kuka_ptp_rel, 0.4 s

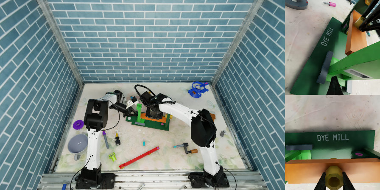R joints 43 122 103 -62 13 54, 355 -25 98, 26 -5 -96, -20 -98 0, 26. L joints -9 136 96 -55 60 65, 397 94 49, -17 -85 -50, -90 -7 43, 0. Camera -126 62 903, 64 -1 -77, -1 -100 1

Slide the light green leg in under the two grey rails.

R: GRIP(12.0)
L: PTP_REL {A1 -1.65, A2 -0.83, A3 -1.50, A4 3.42, A5 -0.18, A6 -3.41}
